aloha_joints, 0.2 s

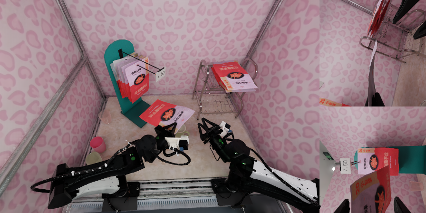R joints 55 34 22 22 28 88, 223 -127 315, 88 44 15, 11 11 -99, 50. L joints -70 53 41 15 -29 68, 194 16 350, 76 -65 2, -25 -32 -91, 4. Camera -145 95 870, 66 -2 -75, -3 -100 0
[-1.221, 0.929, 0.717, 0.255, -0.502, 1.186, 0.04, 0.961, 0.590, 0.376, 0.391, 0.485, 1.537, 0.54]

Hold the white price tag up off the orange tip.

[-1.222, 0.818, 0.768, 0.050, -0.505, 0.985, 0.00, 0.906, 0.679, 0.364, 0.467, 0.395, 1.519, 0.54]
